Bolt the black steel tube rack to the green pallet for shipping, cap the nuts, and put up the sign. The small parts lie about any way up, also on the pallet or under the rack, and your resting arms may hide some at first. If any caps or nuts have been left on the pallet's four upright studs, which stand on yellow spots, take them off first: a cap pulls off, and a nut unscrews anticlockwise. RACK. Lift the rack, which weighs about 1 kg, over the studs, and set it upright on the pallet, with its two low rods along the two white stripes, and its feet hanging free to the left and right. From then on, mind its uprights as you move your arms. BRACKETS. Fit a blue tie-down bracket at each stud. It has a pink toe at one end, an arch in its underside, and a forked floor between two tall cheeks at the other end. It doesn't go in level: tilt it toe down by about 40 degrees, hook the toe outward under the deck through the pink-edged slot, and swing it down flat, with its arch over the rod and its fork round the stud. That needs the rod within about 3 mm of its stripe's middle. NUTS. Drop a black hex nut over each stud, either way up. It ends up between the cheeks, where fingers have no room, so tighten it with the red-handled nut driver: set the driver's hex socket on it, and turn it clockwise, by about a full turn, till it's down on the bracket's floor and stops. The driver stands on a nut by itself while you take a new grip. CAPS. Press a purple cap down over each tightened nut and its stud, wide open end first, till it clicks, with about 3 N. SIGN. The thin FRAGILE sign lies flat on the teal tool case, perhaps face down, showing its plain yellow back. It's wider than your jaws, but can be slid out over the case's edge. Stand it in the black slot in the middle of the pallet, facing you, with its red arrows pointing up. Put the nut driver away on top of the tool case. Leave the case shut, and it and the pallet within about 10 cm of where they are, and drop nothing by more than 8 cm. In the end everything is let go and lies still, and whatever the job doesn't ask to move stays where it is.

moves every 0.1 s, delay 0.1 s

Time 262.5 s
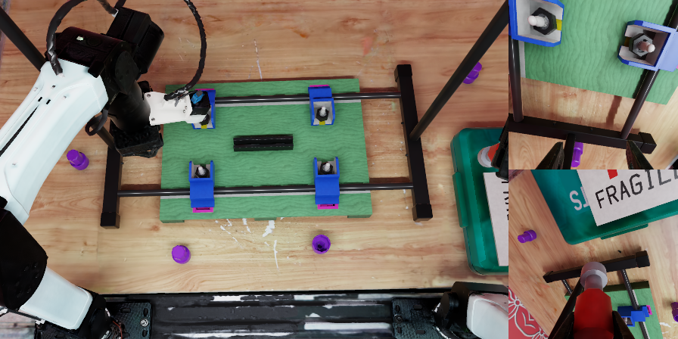C571 R583659312504597522461522411030 L447682325500600501524501403049

R572533548482507504490
R558534539489503504490
R545536532493500503490
R525533519496497502490
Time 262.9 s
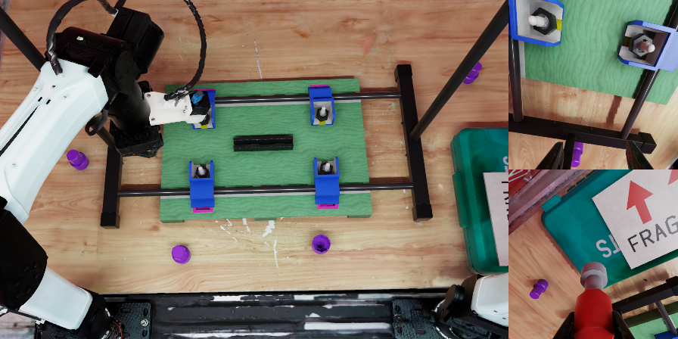C571 R607673327500600501447501415030 L447682325500600501524501403049

R515528514499497500490
R508523509500497499490
R505524504499497500490
R505518503499497500490
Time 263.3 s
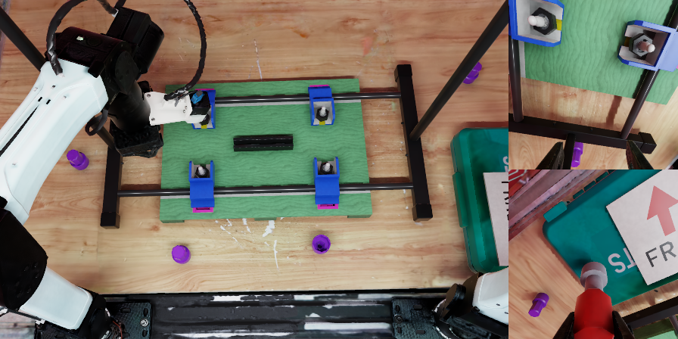C571 R608680329499600500448500415030 L447682325500600501524501403049

R505512504
R506508504
R506507503
R505507502
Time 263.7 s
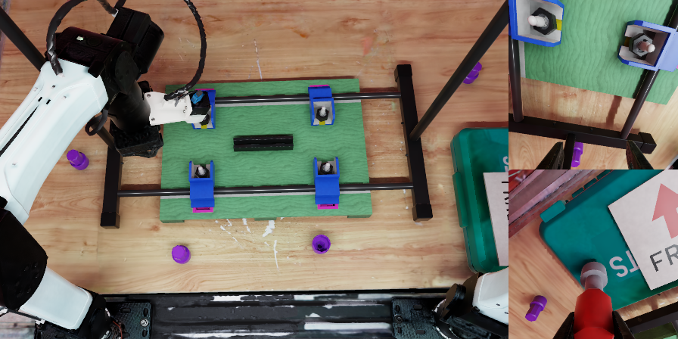C571 R608681329499600501448500415030 L447682325500600501524501403049

R505507502
R504507502
R503507501
R502505501
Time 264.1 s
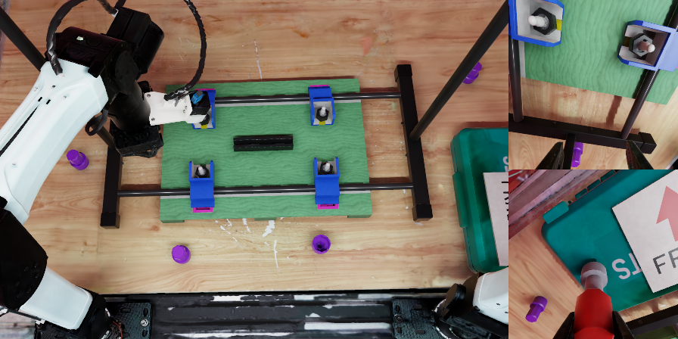C571 R609682330499600501449500414030 L447682325500600500524501403049

R502502500
hold
hold
hold
R501500499499500499521 L503500492499502501500
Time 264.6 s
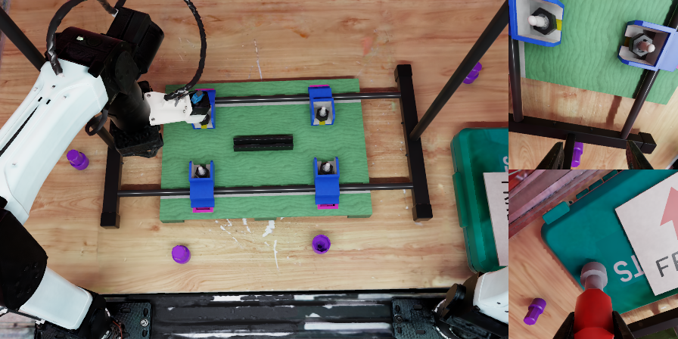C571 R609683330499600500450500413030 L447682325500600500524501403049

R501500499499500499521 L505500484499505501500
R500500499499500499515 L511500460498512503500
L516498439498518504500
R498489496498500501500 L519494422500526502500
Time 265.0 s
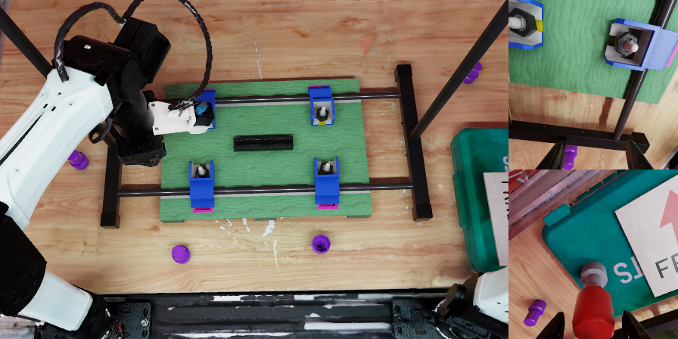C571 R610683330500600500450500413049 L450684316498600497516498401049

R496479493497500502500 L518493415501529501500
R498469497499500501500 L514499420502530499500
R499464501501500500500 L512505428502530498500
R499475499 L508517451501522497500
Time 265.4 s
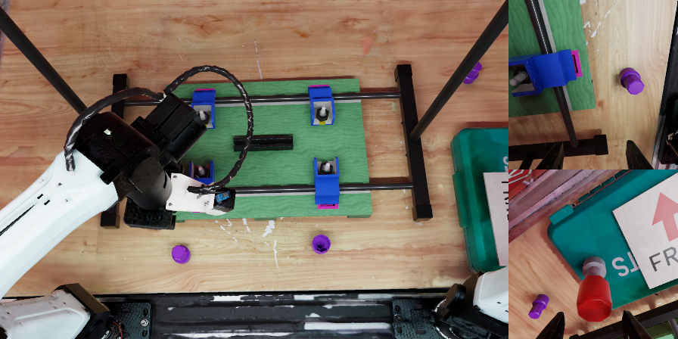C571 R610677330500600500450500413049 L457682292498600500486500401049

R497487496 L508527470501515497500
R496497494497500502500 L505531487500508498500
R497499496 L504530494500504498500
R498498498 L505517499501502497500
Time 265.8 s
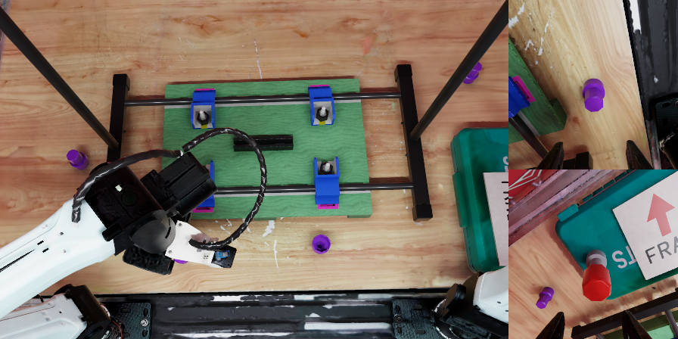C571 R610673330500600500450500413049 L457692281497600499471498404049

R498497499 L506508500502502497500
R498497499 L506502501502502497500
R499498500 L505502500501502498500
L503501499
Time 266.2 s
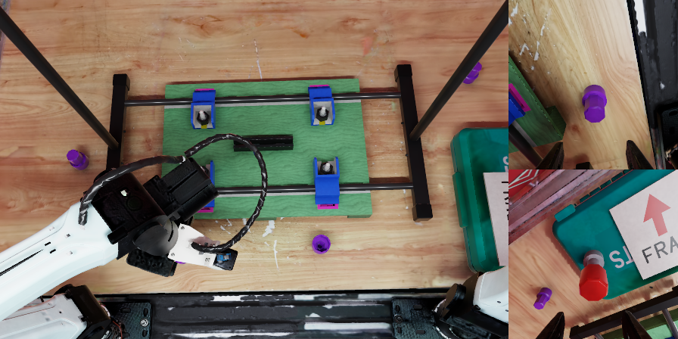C571 R610673329500600499450499413049 L458693281499600500470500405049

L502501498
L501501498
L501501498
hold
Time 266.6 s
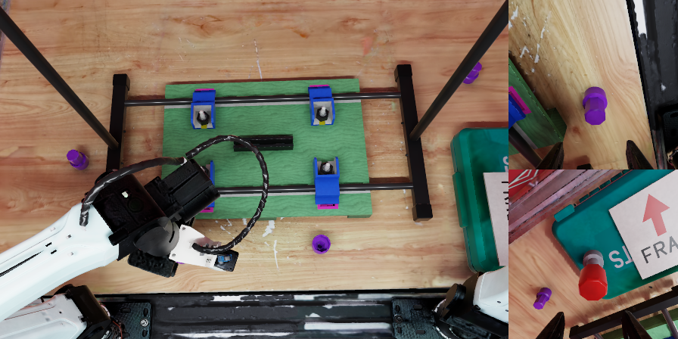C571 R610672329500600499450499413049 L458694281499600500469500405049

hold
hold
hold
hold
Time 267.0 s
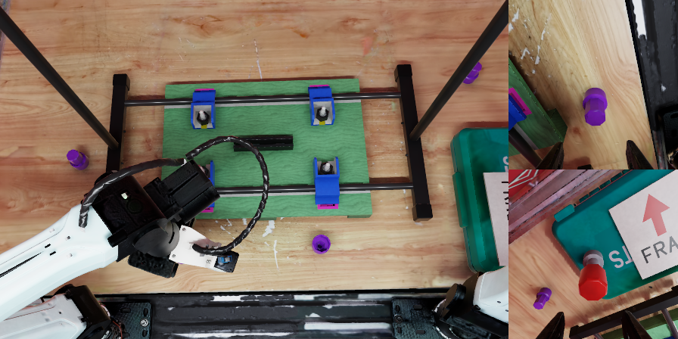C571 R610672329500600499450499413049 L458694281500600501469500405049

hold
L502506501500495499500
L505513502501491498500
L505520502501490498500
L506524503501491499500
L504523503500493500500
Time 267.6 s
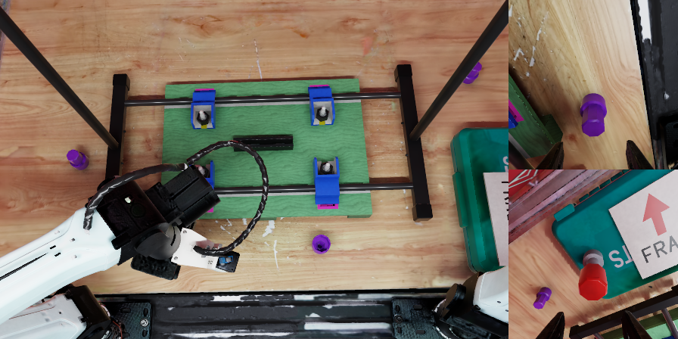C571 R610672330499600499450499413049 L458699280500600501474501404049

L502521502500495501500
L502513502500496500500
L502507502501497500500
L503503503
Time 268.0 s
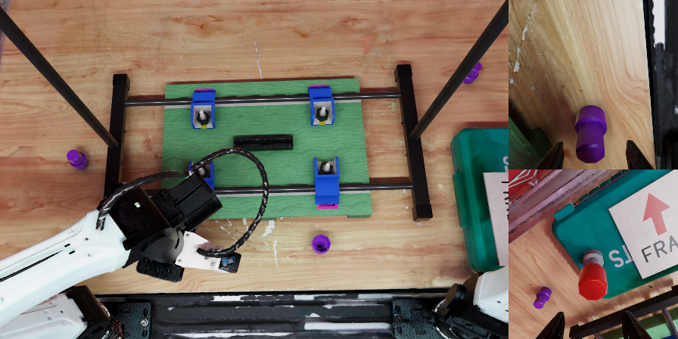C571 R610672330499600499450499413049 L458703280500600500476500403049

L501502502
L500502502500497501460
L499502501500497501460
L499502501499498501479
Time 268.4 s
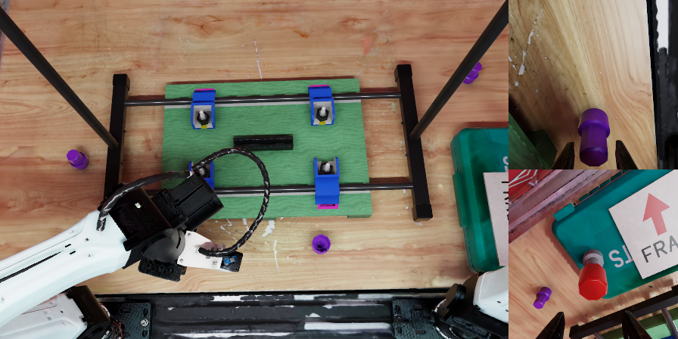C571 R610672330499600499450499413049 L459704281501600501476501403021

L499502501500498501489
L499502501500499501489
L499502500500499501489
L499502501
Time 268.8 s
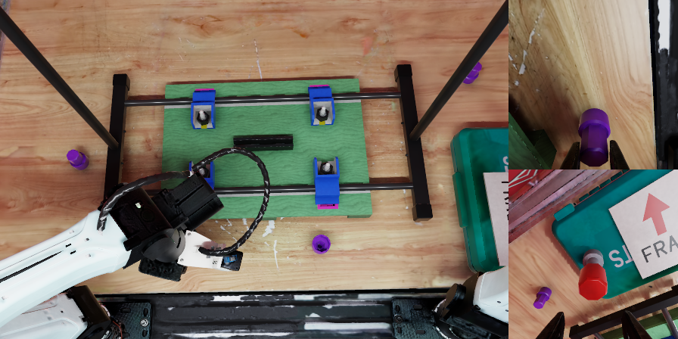C571 R610672330499600499450499413049 L459704281501600501477501403021

L499502501
L494493497498500503490
L490483494496500505490
L490467497496499506490
L494452503497498505490
L504445527498493504490
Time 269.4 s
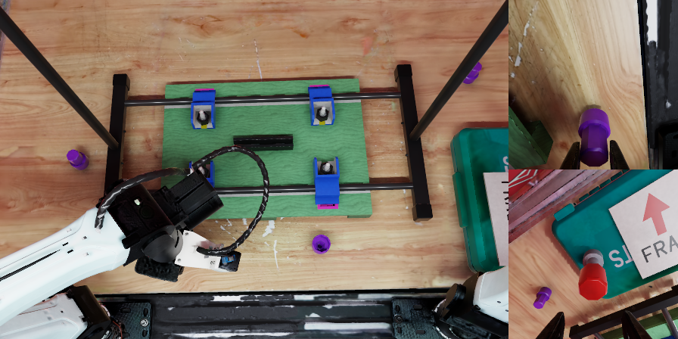C571 R610672330499600499450499413049 L459697280498600499478499403021

L508445545498487504490
L513451565499485503490
L515455573500486501490
L512466566501489499490
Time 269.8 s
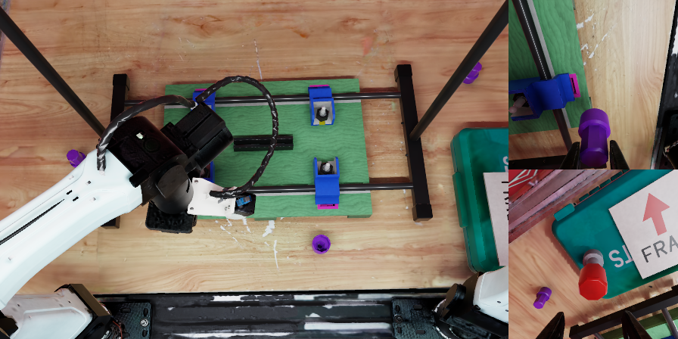C571 R610672330499600499450499413049 L465683298498600499492499400021

L508477556502493499490
L501496532500497500490
L499509517500499500490
L497513506
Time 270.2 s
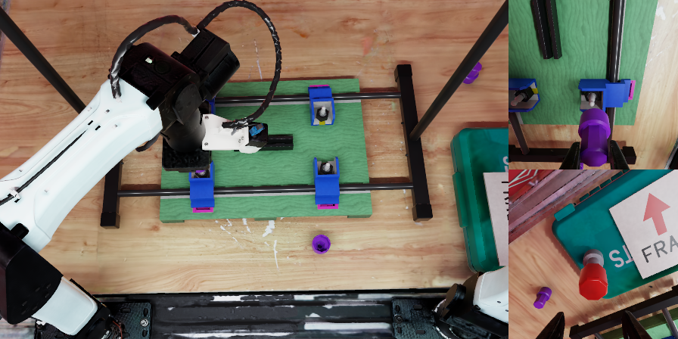C571 R610672330499600499450499413049 L469678315500600501503501400021

L498514504
L498512503500501500490
L498510504
L498506504
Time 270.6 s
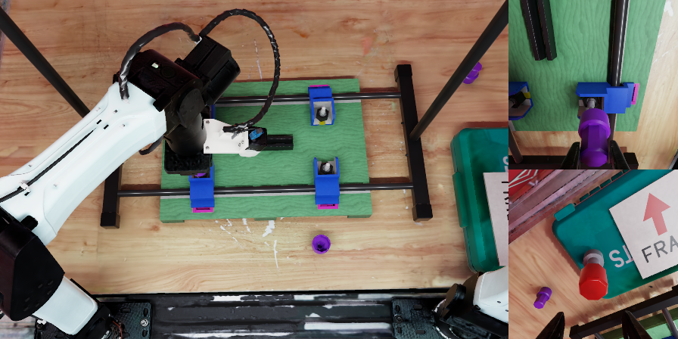C571 R610672330499600499450499413049 L468683315500600500503500400021

L498504504
L498501504
L498500503
L497500502
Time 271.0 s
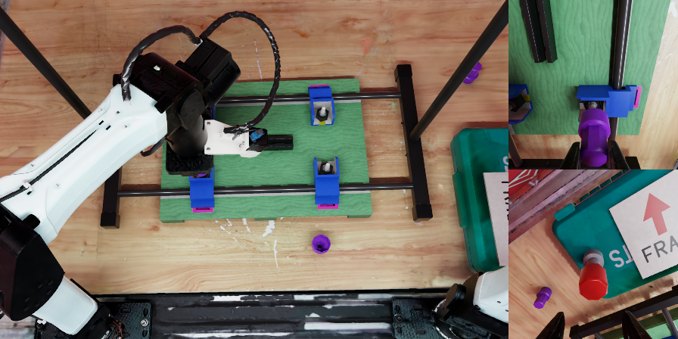C571 R610672330499600499450499413049 L468684316500600501503501400021

L497500502
L497500502
L498500501
hold
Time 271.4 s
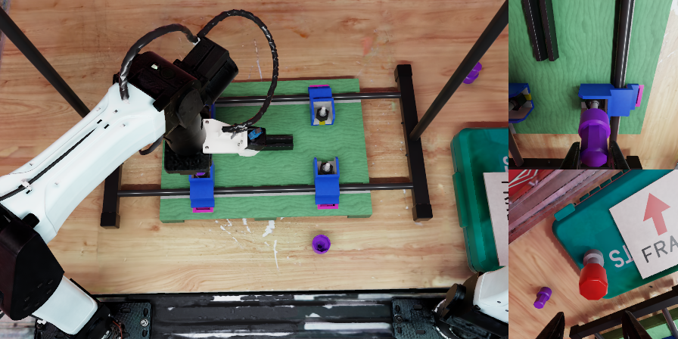C571 R610672330499600499450499413049 L468684316500600501503501400021

hold
hold
L500503501500500499490
L501506501500500498490
L501508501
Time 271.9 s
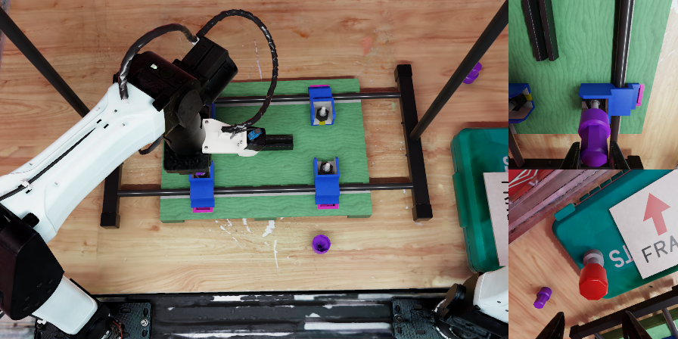C571 R610672330499600499450499413049 L467685316500600501502501400021

L502509500
L503505501
L503502501
L503499501
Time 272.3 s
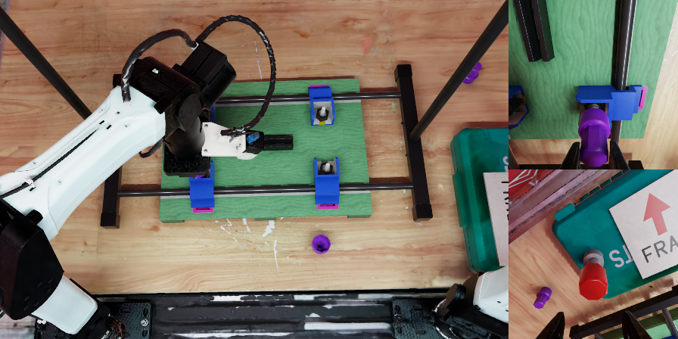C571 R610672330499600499450499413049 L467687316500600501502501400021

L502499500
L502499500
hold
L501501500
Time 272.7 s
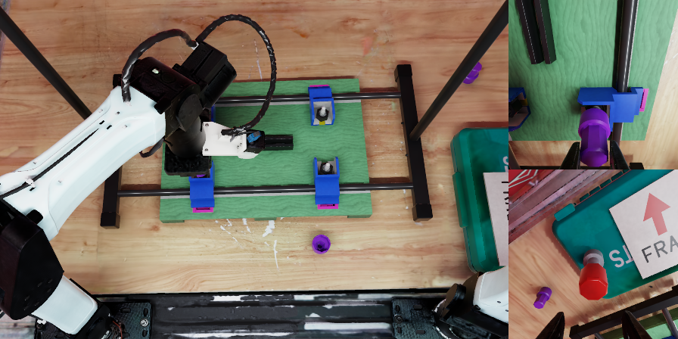C571 R610672330499600499450499413049 L468688316501600501502501400021

L501504500
L500506500
L500507501
L501508501
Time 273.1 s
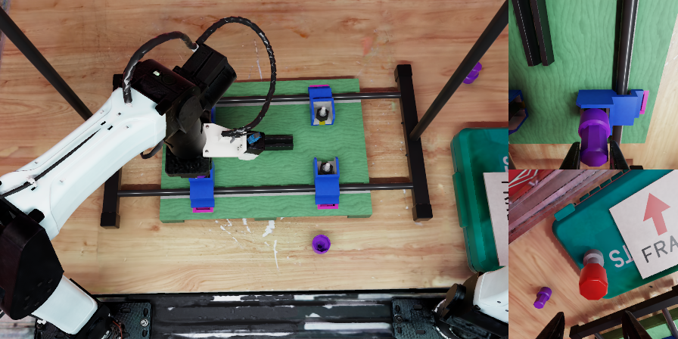C571 R610672330499600499450499413049 L468689316501600500502500400021

L501508501
L501510501
L501510502
L501512502
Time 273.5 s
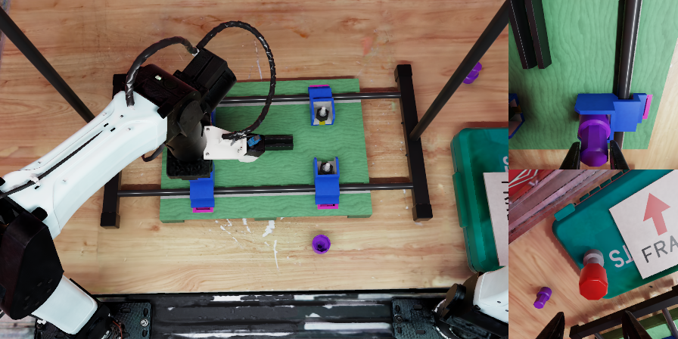C571 R610672330499600499450499413049 L468692316502600501502501400021

L501512502
L500513501
L499513501
L499510501
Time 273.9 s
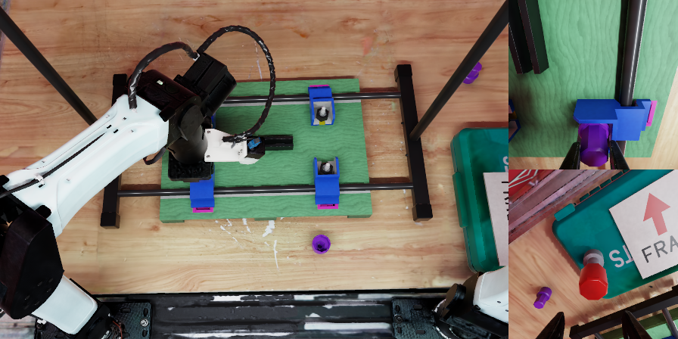C571 R610672330499600499450499413049 L468695316503600501502501400021

L499508501
L499508500
L499508500
L498507500
L498508500
L498508499
L498507500
L498510499
L498513500
L498513500
L498512499
L498512499
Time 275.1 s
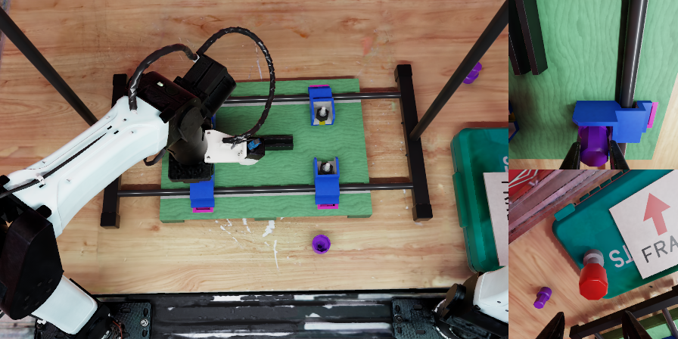C571 R610672330499600499450499413049 L468695316503600501502501400021

L498512499
L498512499
L498512500
L498512499
L498512499
R498500507500495499500 L499506500499500501517
R496501514500490499500 L500500500500500500517
R492504532499477497500 L500499500500500500513
R486509547498466496500
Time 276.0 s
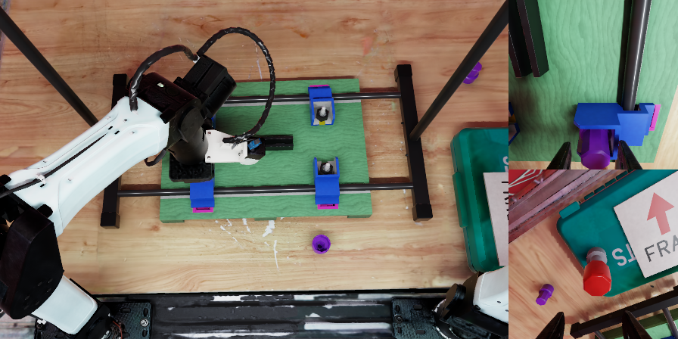C571 R609671333501600503456503410049 L468695317503600502502502400037

R481520564496455494500 L498488497499500501500
R479526571495450491500 L496477494498500502500
R481531573497451488500 L497467497499500501500
R481534571499454485500 L500460502501500499500
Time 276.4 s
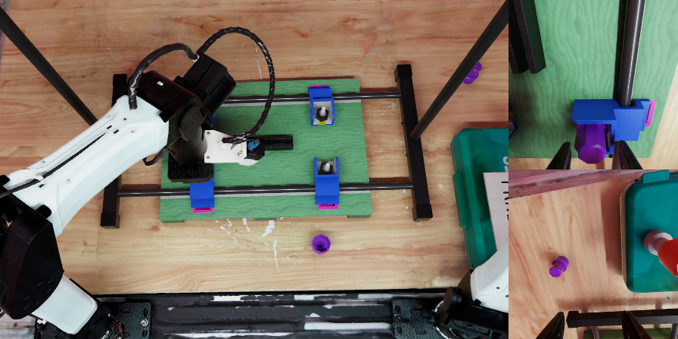C571 R601676357506600505501505400049 L468692316502600500502500400037

R488538553499466486500 L500469501
R495541541500476487500 L498479498
R503540520498487491500 L497488496
R507539507497493494500 L498489497
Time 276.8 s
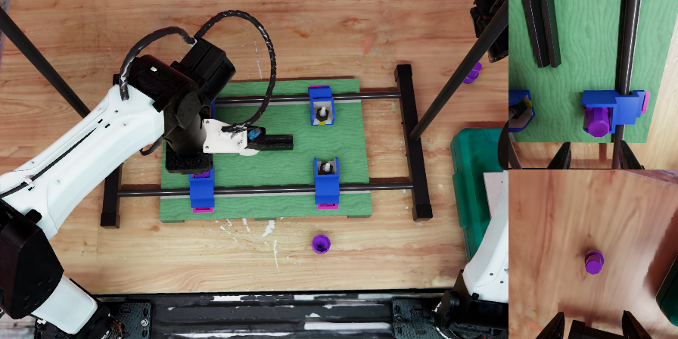C571 R595686371514599509530505405049 L468687317503600500502500400037

R507532500496497496500 L499489499
R506523501497498497500 L500489499
R505512504499498497500 L500490500
R505511503499499497500 L500492500
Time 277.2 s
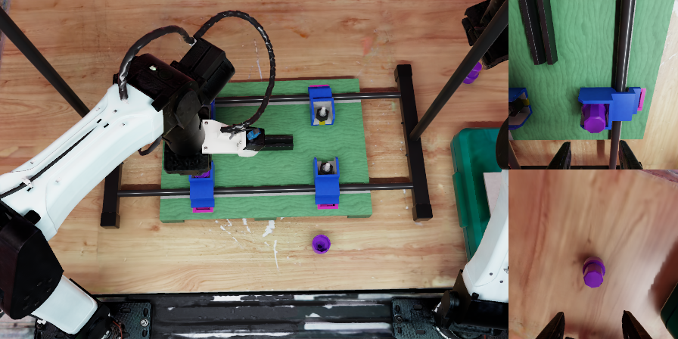C571 R595691370515599508532502405049 L468685317503600500502500400037

R504511501498499497500 L500495500
R504511500498499498500
R503511499497499498500
R502511498497499499500
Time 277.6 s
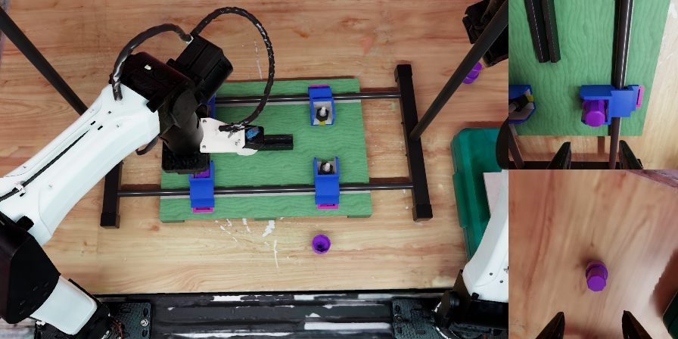C571 R596691371517598508533502406049 L468684316503600501502501400037

R501508498
R500504499
hold
hold
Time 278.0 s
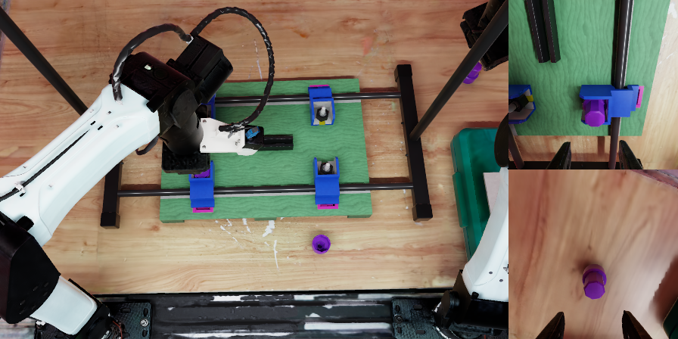C571 R596694371517598506534500406049 L468684316503600501502501400037

hold
R501503503502492500500
R503507506503483499500
R503516505502482500500
R504515505504484500500
R504510506505490501500
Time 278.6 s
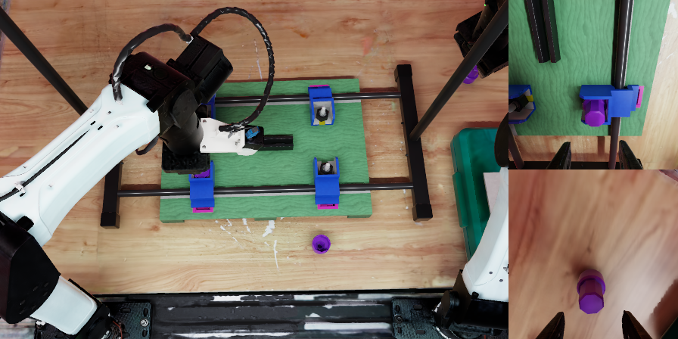C571 R596701370517598505545496411049 L468684316503600501502501400037

R503508504504494501500
R502496507505497501500
R500492507505499502500
R500491505505500502500
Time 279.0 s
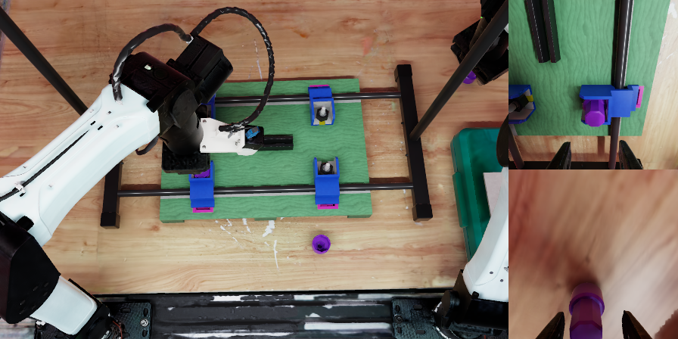C571 R597706370517598506551496414049 L468684316503600501502501400037

R499491504504500502500
R499491503504500502461
R499490503503500502461
R499490502503500502479
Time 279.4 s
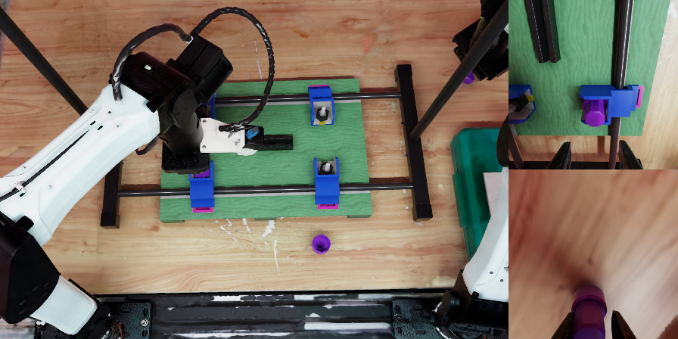C571 R597706370517598507551497414021 L468684316503600501502501400037

R499490501503500501490
R499491502503500501490
R499492502502500500490
R500495502
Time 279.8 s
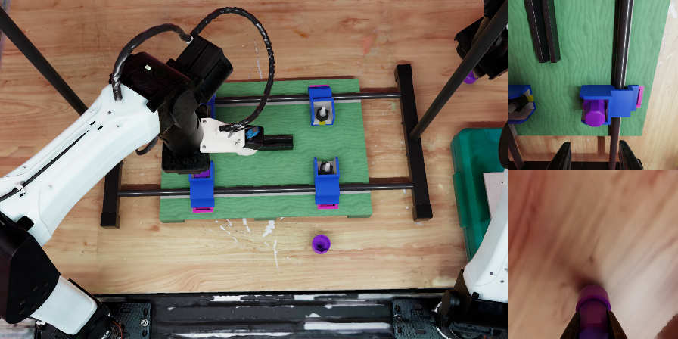C571 R597704370515598509551500414021 L468684316503600501502501400037

hold
R500491498499500500490
R499483496498500500490
R498469492499500502490
R497459487
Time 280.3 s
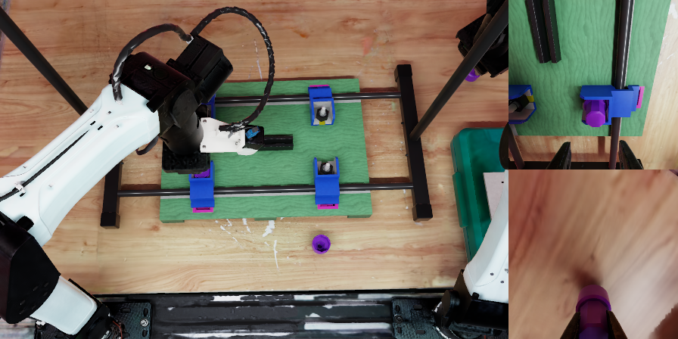C571 R597702370515598509551500414021 L468684317504600501502501400037

R493451466500500506490
R490448448501501509490
R486450429502500510490
R483455421502500509490
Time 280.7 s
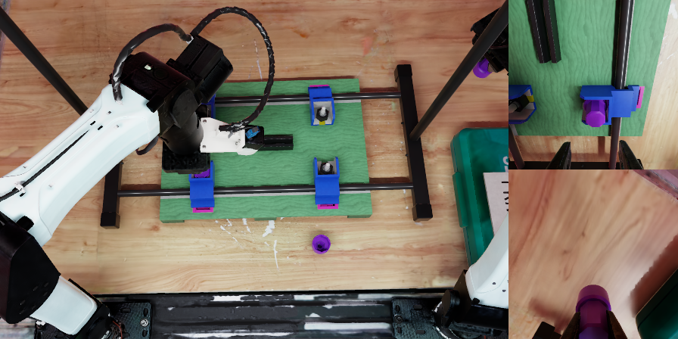C571 R596684358509599513550507414021 L468684317504600501502501400037

R478461421505497506490
R474464425507495504490
R467468428510490500490
R462470432512485497490
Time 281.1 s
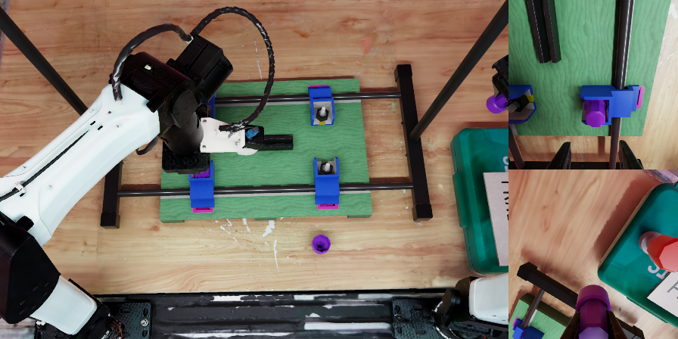C571 R590670334505597522551516416021 L468684317504600501502501400037

R451477439513474493490
R443481446513465489490
R441488457512457486490
R443493466510455484490
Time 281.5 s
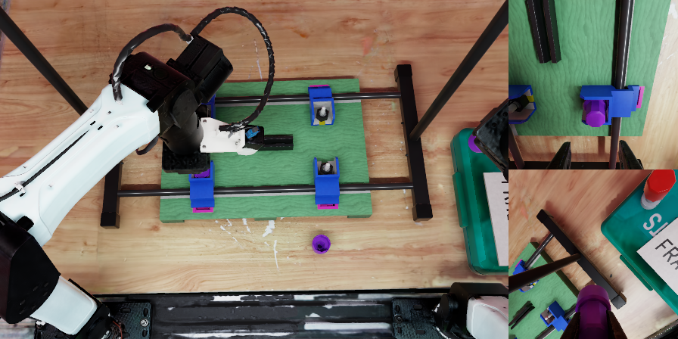C571 R570658310499589545578529445021 L468684317504600501502501400037

R448498481505458484490
R450501493501461483490
R453508514493472483490
R452510531489480482490
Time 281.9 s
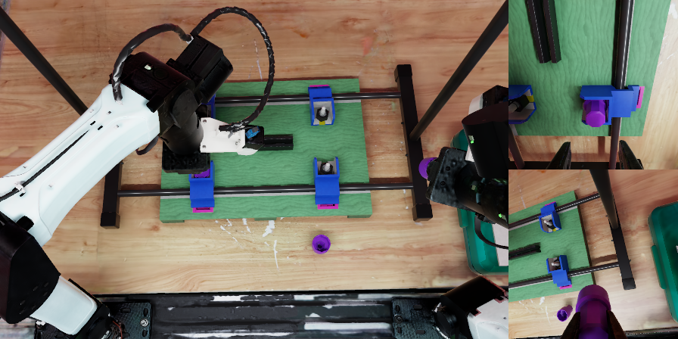C571 R552657302488588545597519488021 L468684317504600501502501400037

R452517551485492484490
R452525561484499486490
R456531568485507490490
R459530570488512494490
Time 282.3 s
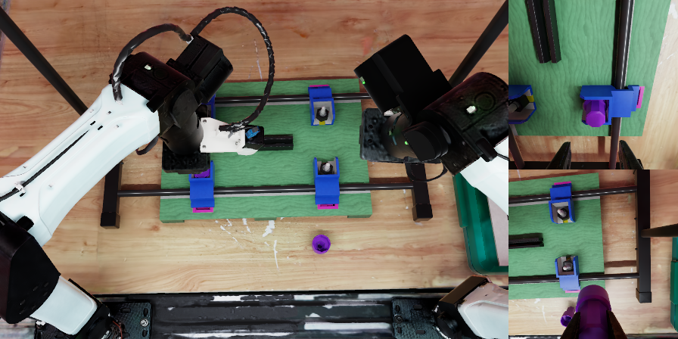C571 R535664321500596527600502493021 L468684317504600501502501400037

R464532569491515498490
R469536565493516501490
R482536545495514502490
R489534528497511502490
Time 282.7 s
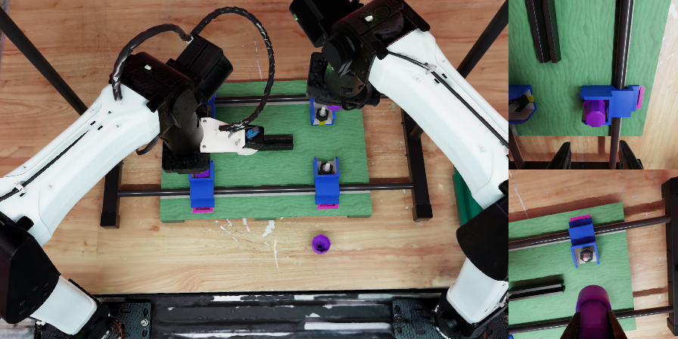C571 R524674342503598521598501481021 L468684317504600501502501400037

R494528512498507501490
R495524507498504500490
R497527503497503499490
R499529501496502498490
